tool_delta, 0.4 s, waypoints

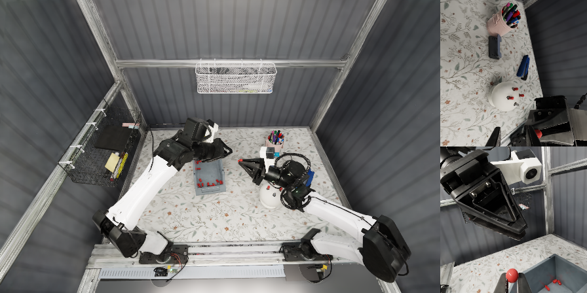R 81 569 391, -92 -15 37, 35 14 93, 9. L 22 541 421, 71 59 39, 69 -69 -21, 26. Camera 887, -1 77 64, 100 1 0

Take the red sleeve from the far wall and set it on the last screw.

R436508397461459499495 L504489459500500500499
